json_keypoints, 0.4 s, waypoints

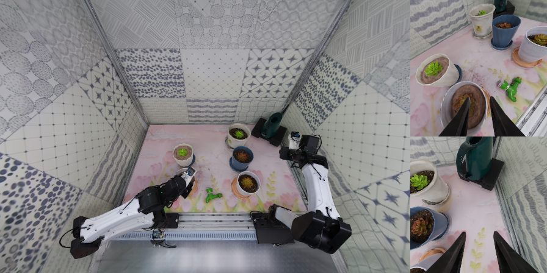R 306 -398 233, 64 -12 -76, -18 -98 1, 45. L 166 136 192, 66 -44 -61, -64 -76 -15, 36. Camera -98 55 887, 62 0 -78, 0 -100 0
{"right": {"points": [229.5, -382.8, 324.3, 311.8, -365.3, 232.7, 299.9, -429.7, 233.1]}, "left": {"points": [86.9, 188.4, 265.5, 148.5, 114.9, 188.2, 183.9, 157.1, 196.3]}}

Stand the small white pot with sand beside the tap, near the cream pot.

{"right": {"points": [229.4, -382.8, 324.2, 311.7, -365.0, 232.6, 299.8, -429.6, 232.9]}, "left": {"points": [50.2, 211.3, 301.5, 111.0, 142.0, 219.7, 146.5, 184.5, 229.4]}}
